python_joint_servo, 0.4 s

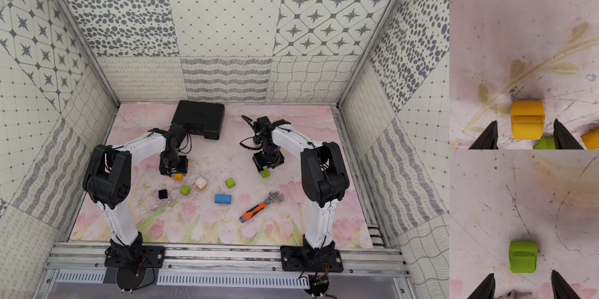R joints 22 111 83 -62 1 0, 333 -172 50, -1 0 -100, 37 -93 0, 58. L joints -19 107 72 -54 -1 -22, 315 195 30, 0 0 -100, 5 -100 0, 57. Camera -160 -33 898, 57 3 -82, 2 -100 -2
right.servo_j([0.379, 1.938, 1.442, -1.074, 0.009, -0.007])
right.gripper.move(0.058)
left.servo_j([-0.339, 1.865, 1.256, -0.948, -0.023, -0.390])
left.gripper.move(0.057)

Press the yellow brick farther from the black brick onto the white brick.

right.servo_j([0.379, 1.938, 1.442, -1.072, 0.009, -0.007])
left.servo_j([-0.341, 1.903, 1.252, -0.929, -0.026, -0.384])
left.gripper.move(0.058)
